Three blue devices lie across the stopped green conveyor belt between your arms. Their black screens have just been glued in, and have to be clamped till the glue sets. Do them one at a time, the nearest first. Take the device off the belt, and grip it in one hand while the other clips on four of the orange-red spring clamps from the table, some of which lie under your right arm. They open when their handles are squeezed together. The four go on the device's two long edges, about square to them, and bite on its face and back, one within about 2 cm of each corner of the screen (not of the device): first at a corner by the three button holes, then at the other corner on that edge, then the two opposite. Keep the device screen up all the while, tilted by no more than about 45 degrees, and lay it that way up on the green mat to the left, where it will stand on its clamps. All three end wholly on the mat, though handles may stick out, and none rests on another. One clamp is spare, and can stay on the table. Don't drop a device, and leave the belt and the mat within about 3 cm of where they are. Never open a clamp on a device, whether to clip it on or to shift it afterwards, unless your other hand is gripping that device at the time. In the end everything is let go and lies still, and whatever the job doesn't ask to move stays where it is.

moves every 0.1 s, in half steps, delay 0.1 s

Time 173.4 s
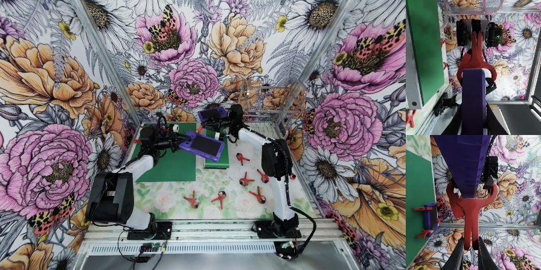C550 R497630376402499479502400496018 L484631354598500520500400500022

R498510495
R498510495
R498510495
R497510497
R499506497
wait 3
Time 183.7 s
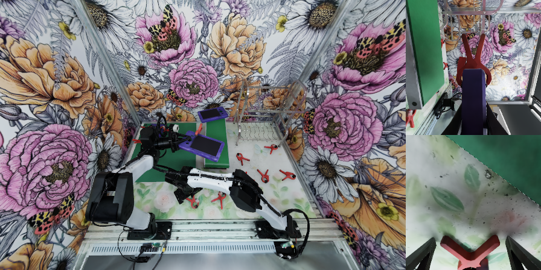C550 R482700307501600500583500556092 L484631354598500520500400500022

R498504506
R500504504
R500502504
R501502503
R501502503
R501502503499500497460
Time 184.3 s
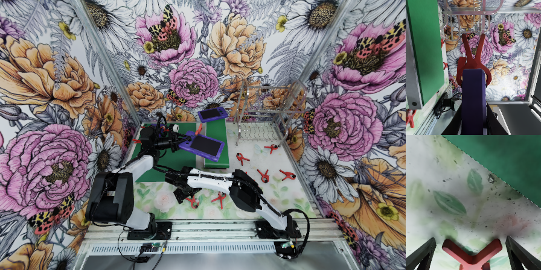C550 R481701307499600500583500556092 L484631354598500520500400500022

R501502503499500497460
R499502502498500499460
R497500501500500500460
R498500499498500499460
R498500499497500501473
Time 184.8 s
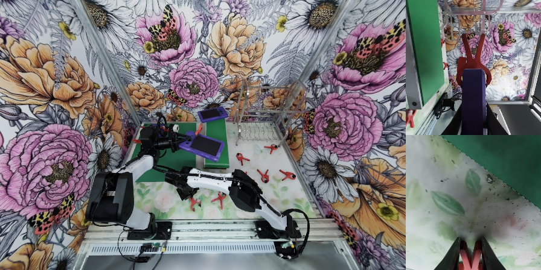C550 R481701307500600501583499556023 L484631354598500520500400500022

R498500499499502502483
R499500497499500502483
R499500497499500502483
R498480499
R498458499
R503434493501512513490
R507414488502522527490
